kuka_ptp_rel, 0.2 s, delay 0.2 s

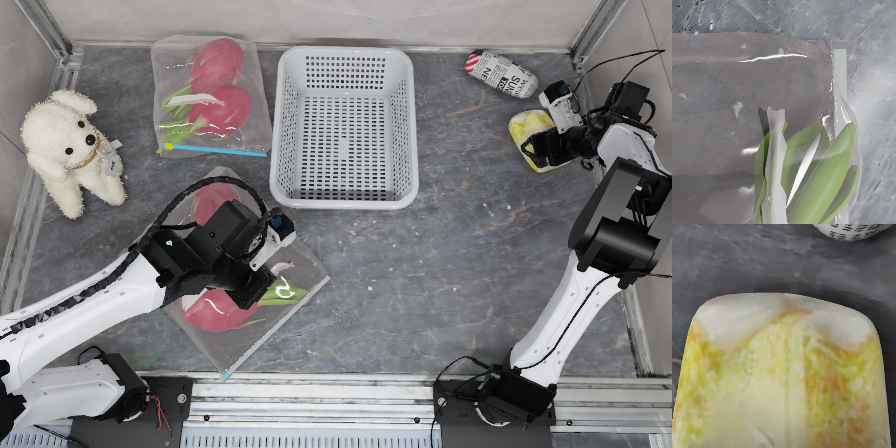R joints -24 132 97 -30 -26 -45, 511 -461 20, 52 24 -82, 41 -91 0, 82. L joints -44 75 46 -40 8 -2, 188 85 88, 15 -36 -92, -71 -68 15, 2. Camera -49 -31 909, 38 0 -92, 1 -100 1

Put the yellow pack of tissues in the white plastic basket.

R: PTP_REL {A1 0.28, A2 -1.59, A3 1.62, A4 -2.97, A5 0.11, A6 0.27}
R: GRIP(77.3)
L: PTP_REL {A1 -0.11, A2 0.09, A3 0.24, A4 -0.13, A5 -0.04, A6 -0.10}
L: GRIP(0.0)
